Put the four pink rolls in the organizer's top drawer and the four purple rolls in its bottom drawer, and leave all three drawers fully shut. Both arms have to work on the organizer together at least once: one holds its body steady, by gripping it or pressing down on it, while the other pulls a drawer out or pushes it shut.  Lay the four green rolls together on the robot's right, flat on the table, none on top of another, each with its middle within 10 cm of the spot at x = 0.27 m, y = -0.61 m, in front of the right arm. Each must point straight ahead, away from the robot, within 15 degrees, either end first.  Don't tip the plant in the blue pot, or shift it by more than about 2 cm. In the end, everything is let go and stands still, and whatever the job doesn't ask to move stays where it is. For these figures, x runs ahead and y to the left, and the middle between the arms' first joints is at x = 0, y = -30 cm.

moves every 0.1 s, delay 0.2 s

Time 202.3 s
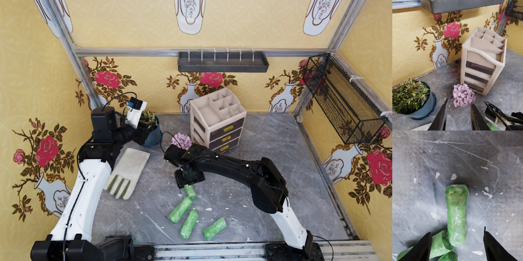C549 R497701351496599515594499534062 L463635378551534579584500445029

hold
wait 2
R498510499
R498522498500499500500
R497530500
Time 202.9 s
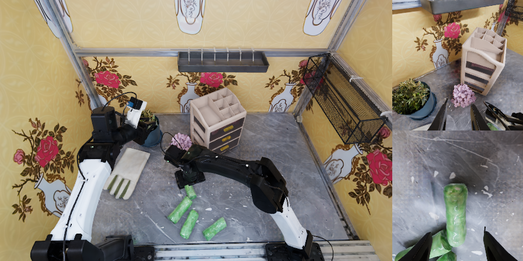C549 R498702350496599515594498534062 L463635378551534579584500445029

R494532502
R492530504
R493527504
R493517504
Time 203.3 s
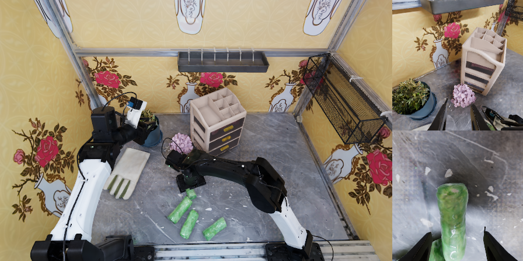C549 R499710350498599514594497534062 L463635378551534579584500445029

R493509504
R494504503
R496504502
R497504501
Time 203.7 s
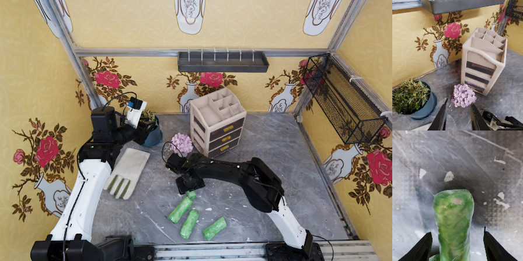C549 R498715351497599515594498535062 L463635378551534579584500446029

R498505501
R499504500500499500460
R499503500500499500460
R499501500500500500460
